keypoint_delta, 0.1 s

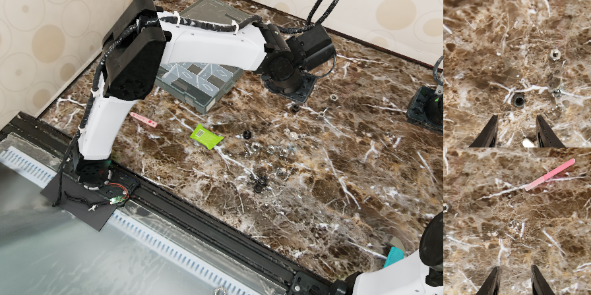R 427 548 347, 20 91 36, 88 0 -47, 31. L 184 612 470, 37 86 35, 82 -13 -55, 39. Camera 696, 0 89 45, 100 0 0

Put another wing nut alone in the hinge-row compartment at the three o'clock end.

R500500500504500498496500502 L554521472516487510521476532
